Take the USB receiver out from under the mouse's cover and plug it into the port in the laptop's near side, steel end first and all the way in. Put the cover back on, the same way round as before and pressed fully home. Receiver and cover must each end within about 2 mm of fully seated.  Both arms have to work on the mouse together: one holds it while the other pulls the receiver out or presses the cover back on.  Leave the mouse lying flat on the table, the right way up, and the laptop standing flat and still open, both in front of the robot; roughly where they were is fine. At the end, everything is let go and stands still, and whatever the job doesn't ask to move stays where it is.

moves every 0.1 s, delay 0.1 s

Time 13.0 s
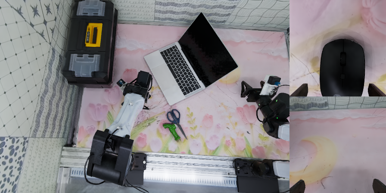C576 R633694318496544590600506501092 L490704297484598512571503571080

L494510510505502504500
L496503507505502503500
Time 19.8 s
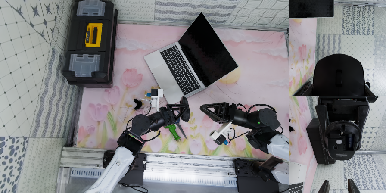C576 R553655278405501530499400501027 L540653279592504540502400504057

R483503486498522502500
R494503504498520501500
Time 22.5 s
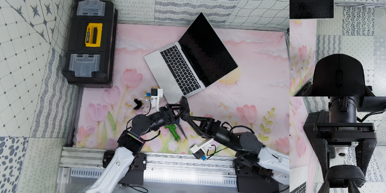C576 R541655271412500548501400502027 L540653280591504540502400503057

R500502500500500499480
R500501499500500500491
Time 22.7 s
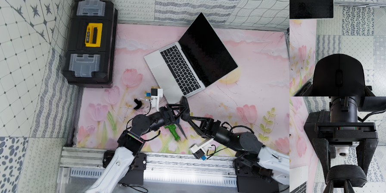C576 R541656271412501548501400503015 L540653280591503540502400503057

R500500499501500500495
R500500499500500500495
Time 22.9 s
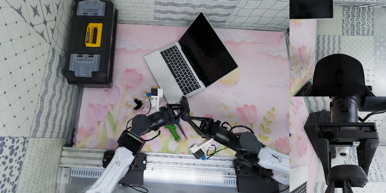C576 R541656271412501548500400503013 L540653280591503540502400503057

R500500499500500500495
R504500500
R509501501
R515501502
R521501501
R529507507494503502490 L493504502497498505490
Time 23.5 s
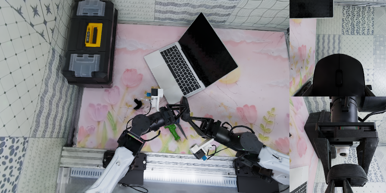C576 R543656271412501547501400502013 L540653279592503539502400503057

R533513511487505504490 L487506505493496510490
R531523517474509509490 L477511507487495520490
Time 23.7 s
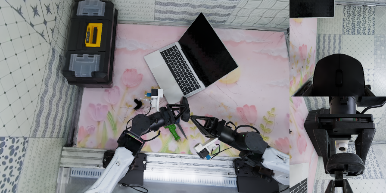C576 R547656273413501550502400504013 L540653280592506540504400504057

R528529519465512512490 L469515509482494528490
R526534521459515515490 L463526507475494535490
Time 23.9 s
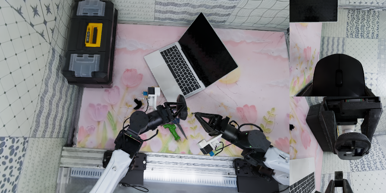C576 R552659276416503554506401515013 L536651282589513543511401508057

R527538524455517516490 L460540502469494540490
R529544526452519515490 L458552496465494542490
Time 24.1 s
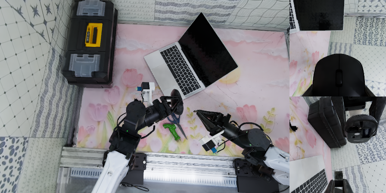C576 R555662279419506558515406532013 L531649286584528546524404515057

R529548525451519515490 L455557494464494544490
R529552524451519515490 L450560492465493545490
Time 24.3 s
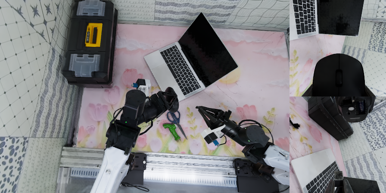C576 R559667283424514563526417549013 L526653288575550543540413530057

R529555524451519516490 L445557491467493545490
R528555524451519516490 L443553491469493544490
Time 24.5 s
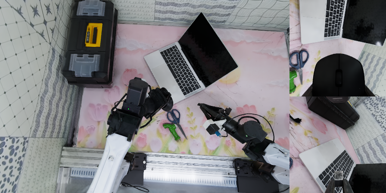C576 R563675287429524566537432564013 L521661290562571535555430545057

R525551523452519518490 L442552492470492544490
R522547520455517518490 L443549491471492543490
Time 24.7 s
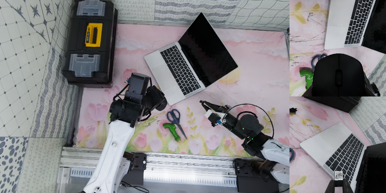C576 R568684292435535568549451572013 L514668292545585526565448555057

R520545517456516518490 L444544491472492541490
R515537510464512515490 L452533489478494534490
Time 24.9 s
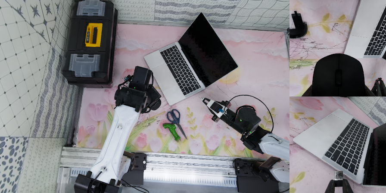C576 R572691297439544566560471575013 L508675293528595515571469563057

R510529505471509512490 L459523488482495528490
R504518498481504508490 L470511486488497519490
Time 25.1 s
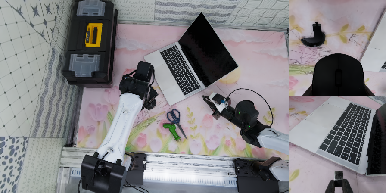C576 R575696300441550563567488573013 L503681294514599507573485567057

R502511496488501505490 L478504486491497513490
R501506495493500503490 L483502486493498509490
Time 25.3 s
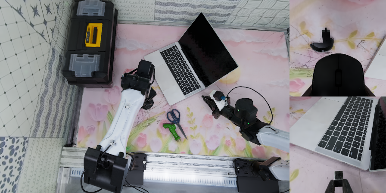C576 R575699300440553560569496572013 L501683294507600504573492567057

R502504496495500502490 L485502486494498508490
R502504497496500501490 L487502487494498507490
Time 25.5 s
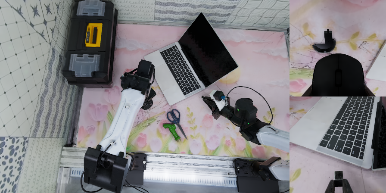C576 R575699299440554559569498572013 L500682294505600504573494568057

R502504497496499501490 L487502487494498507490
R502503498 L489502488494498505490
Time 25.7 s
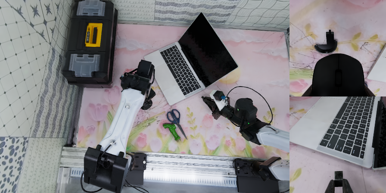C576 R575699299439554558569500572013 L499683293504600503573496568057

R501502499 L492502490495498504490
L496501494497498502490
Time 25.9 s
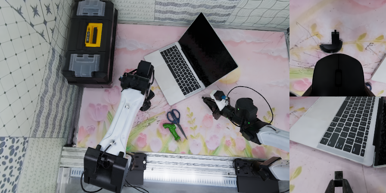C576 R576700299439555557569501572013 L498683292501600500573499568057

L499501496
hold
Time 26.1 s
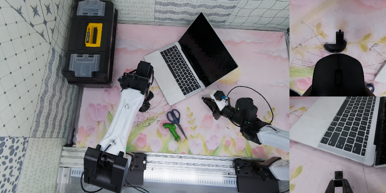C576 R576700299439555556569502573013 L497683291500600499572501569057

hold
hold
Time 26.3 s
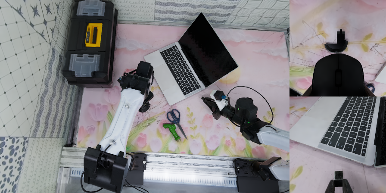C576 R576700299439555556569502573013 L497683291499600498572502570057

hold
R499509507502501500490 L495511505503501503490
R497519514503502500490 L489522510507501507490
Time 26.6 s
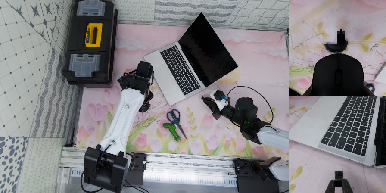C576 R575700299439555556569502573013 L497683291499600499572502570057

R496521517503503500490 L479539518512501513490
R496512520505503501490 L472549526517501517490
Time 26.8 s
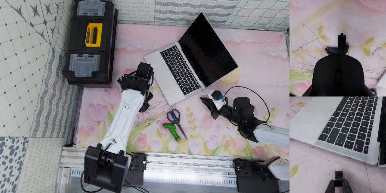C576 R575706299439558555569503573013 L495687291496600500572503570057

R496496521508503502490 L476544529518501515490
R497496517506502502490 L482534530517502511490
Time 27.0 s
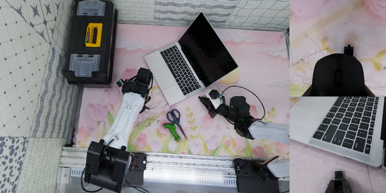C576 R574708302439557556569502572013 L491695291487599504571506570057

R500496511504502501490 L490523527514502506490
R501496507503502500490 L494519521510502504490
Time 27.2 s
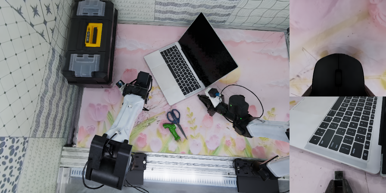C576 R573708304439555557569502572013 L488701294482598510571506570057

R501496504 L497513514507502502490
R501497503 L497508509504502502490
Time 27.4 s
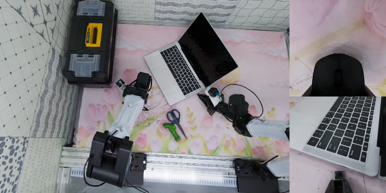C576 R573708305439555558570501572013 L488704296481597513571504570057

R501497503 L498503507504502501490
R501497503 L497502505503502501490
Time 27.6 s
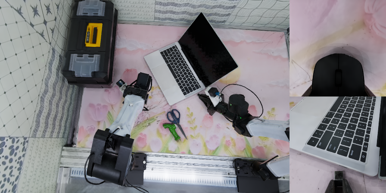C576 R574708305440555558570501572013 L488705297481597514571504570057

R501497503 L497502503
R500497502 L497502502
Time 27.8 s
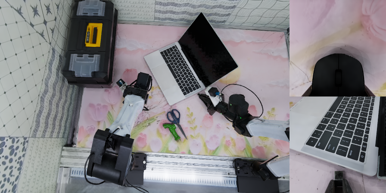C576 R574708305440555559570501571013 L488705298481597515571503570057

R500498501 L498501501
L499500502
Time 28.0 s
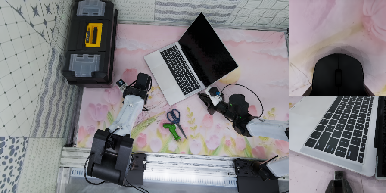C576 R574708306440554559571500571013 L487705298480597516572503570057

hold
hold
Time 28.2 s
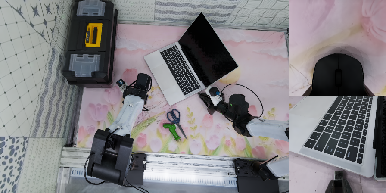C576 R574707306441554560571500571013 L487705298480597517572503569057

hold
hold
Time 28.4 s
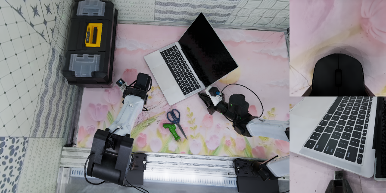C576 R574707306440554560571500571013 L487705298480597517572503569057

hold
R499500500 L500500500
R498500501 L500501501
R498499502 L500502501
R498499504 L500503501
R498500504 L500504501
R499501504 L500505500
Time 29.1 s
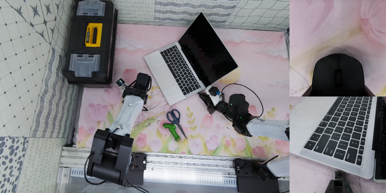C576 R574707306440553560571500571013 L487705298480596517572502569057

R499501503 L500506500
R499502504 L500507500
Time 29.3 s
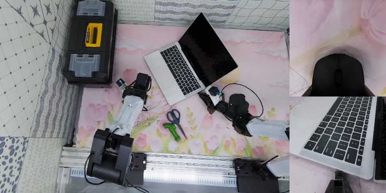C576 R574707306440553560571500571013 L487706298480596518572502569057

R498502503 L501507500
R499503503 L501507500
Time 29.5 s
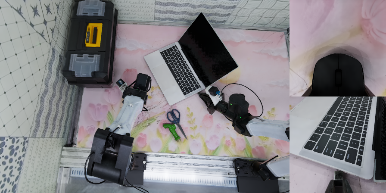C576 R574707306440553560571500571013 L487706298480596517572502569057

R500503503499499499490 L501505500
R501503504498499498490 L501504500
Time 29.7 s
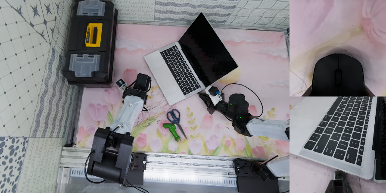C576 R574707306440554560571500571013 L487707298480596517572502569057

R501502503497499498490 L501504500
R501501503497499497490 L501504500
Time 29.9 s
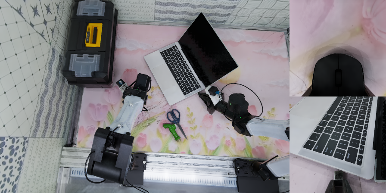C576 R574708307441555559571500571013 L487707298480596517572502569057

R500500503 L501504500
L501503500
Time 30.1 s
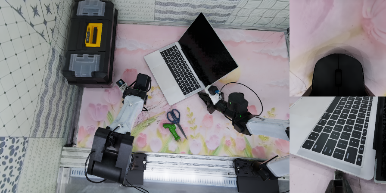C576 R574708307441556558571501571013 L487707298480596517572502569057

L501502500
hold
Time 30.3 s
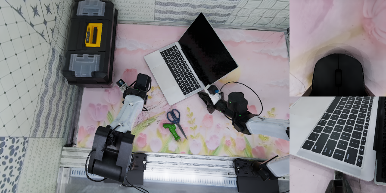C576 R573708307441556558570501571013 L487708299480596517572503569057

hold
hold
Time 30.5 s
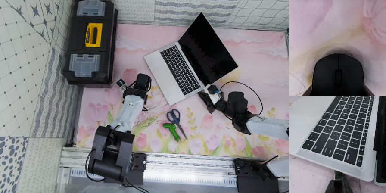C576 R573708307441557558570500571013 L487708299480597517572503569057

hold
hold
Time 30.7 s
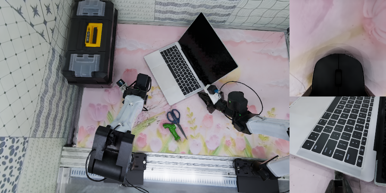C576 R573708307441557557570500571013 L487708299480597517572503569057

hold
R502499501 L500502500500500501490
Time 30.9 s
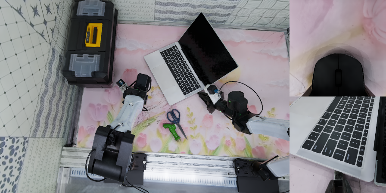C576 R573708307441557557570500572013 L487708299480597517572503569057

R502499502 L500504500502500502490
R502499502500502499490 L500506500502499503490
R501499503 L499508500503499504490
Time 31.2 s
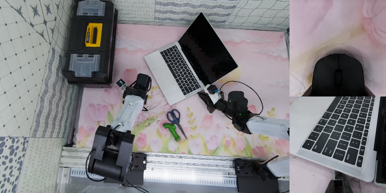C576 R573708307441557557570501572013 L487708299479596517572503569057

R500499502499505498490 L499508500503499503490
R499498503499509498490 L499508500503498502490
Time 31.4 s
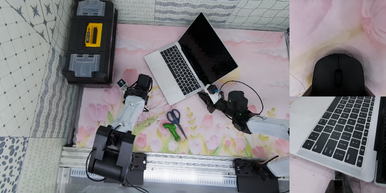C576 R573708307441558556570501572013 L487708299478596518573504568057

R499499503499514498490 L499505500500498499490
R500499504500519499490 L499502499498498498490
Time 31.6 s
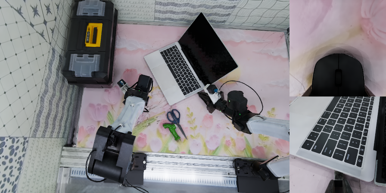C576 R573708307443559557571500570013 L487708299477595519573503568057

R499499504500522501490 L500502499498498497490
R499499503500524501490 L501502499498499498490
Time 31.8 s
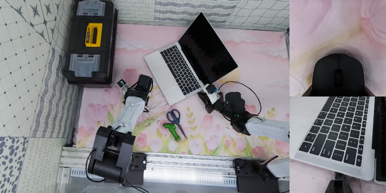C576 R573708307448560561576500565013 L487708299477595519573503568057

R499499503501523502490 L501502499498499498490
R499499503501522502490 L501502499498499498490
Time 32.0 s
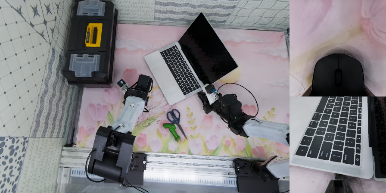C576 R573708307455560566582499557013 L487708299478596519573503569057

R499499505501516502490 L501502499498499498490
R499500506501511502490 L501502499498499498490
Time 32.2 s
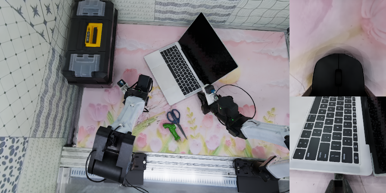C576 R572708307461560570587499549013 L487708299478596519573503569057

R499499507501507502490 L501502499
R498499507501505502490 L501502499
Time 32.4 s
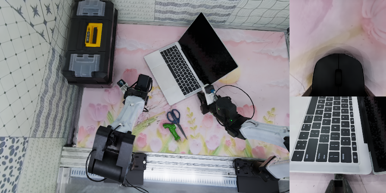C576 R572708307463561571589499546013 L487708299478596518572503569057

R498500507502504501490 L501502499
R497500508502504501490
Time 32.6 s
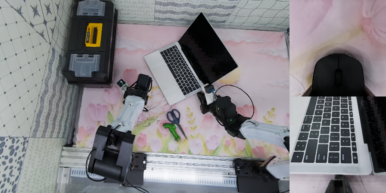C576 R572708307464561571589500546013 L487708299479596518572503569057

R497499507502503501490
R497499507502503502490
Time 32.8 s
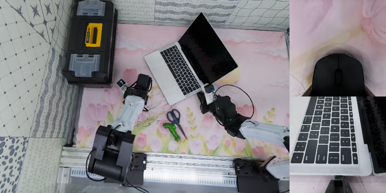C576 R572708308464561571589500546013 L487708299479596518572503569057

R497499506502503502490
R497499505502503502490
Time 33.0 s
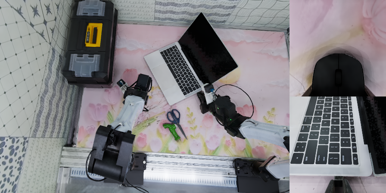C576 R572708308464561571589500546013 L487708299479596518572503569057

R496499505502503502490
R497499505502503502490
R498499505502503501490
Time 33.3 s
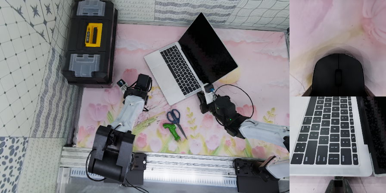C576 R572708308464561571589500545013 L487708299479596518572503569057

R499499505502502501490
R499500504
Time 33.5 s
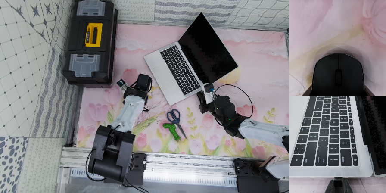C576 R572708308465560572590500544013 L487708299479596518572503569057

R498499503
R498499502
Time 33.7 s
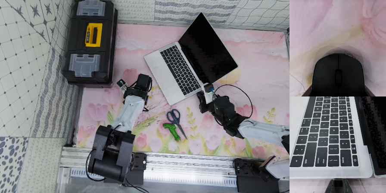C576 R571708308465560572590500543013 L487708299479596518572503569057

R498500502
R498499501
R498499501
